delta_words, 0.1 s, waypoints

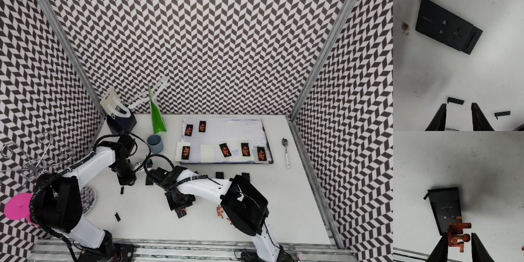R -72 837 288, 2 100 -2, 92 -1 38, 25. L -309 813 393, -1 100 0, 44 0 -90, 32. Camera 881, -1 77 64, 100 2 0

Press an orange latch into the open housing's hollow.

R left 13 up 7 away 2 ccw 4 tipleft 1 close 3 L down 1 near 1 cw 1 open 1
